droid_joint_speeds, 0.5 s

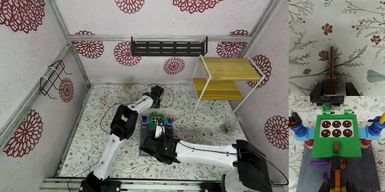R joints 70 100 68 -37 44 64, 238 11 131, 75 1 -66, -2 -100 -3, 25. L joints -31 146 120 -38 -13 -24, 530 32 21, 51 -3 -86, -7 -100 0, 28. Camera -74 76 833, 65 2 -76, 2 -100 -1

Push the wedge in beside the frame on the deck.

[0.00, 0.00, 0.00, 0.00, 0.00, 0.00, 0.74, 0.00, 0.00, 0.00, 0.00, 0.00, 0.00, 0.69]
